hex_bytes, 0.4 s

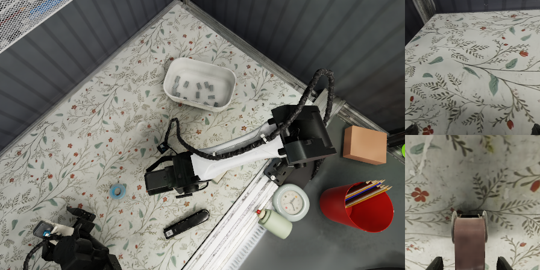R -52 720 76, -9 99 13, 74 -2 67, 40. L -421 697 -78, -84 39 37, 45 16 88, 96. Camera 760, 0 96 27, 100 0 0

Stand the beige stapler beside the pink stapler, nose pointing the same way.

7D686074883C7D464E844800800800800800800000
